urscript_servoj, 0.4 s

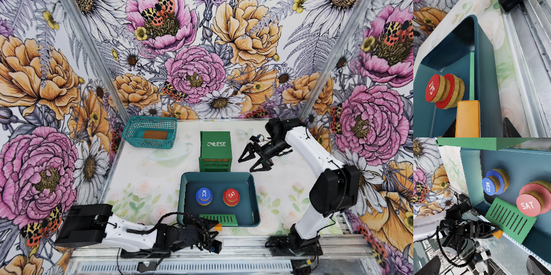R joints 12 99 90 -86 -52 10, 259 -112 236, -21 75 -62, -11 -65 -75, 82. L joints -89 64 5 29 -20 38, 61 21 73, 36 -81 -47, -74 6 -67, 42. Camera -133 47 886, 64 1 -77, -1 -100 -2
servoj([0.2107, 1.7239, 1.5701, -1.5063, -0.8988, 0.1809]) # right
rq_move(32) # right
servoj([-1.5523, 1.1118, 0.0899, 0.5106, -0.3554, 0.6709]) # left
rq_move(141) # left

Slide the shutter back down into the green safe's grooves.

rq_move(31) # right
servoj([-1.5541, 1.1208, 0.1056, 0.5458, -0.3575, 0.6732]) # left
rq_move(140) # left
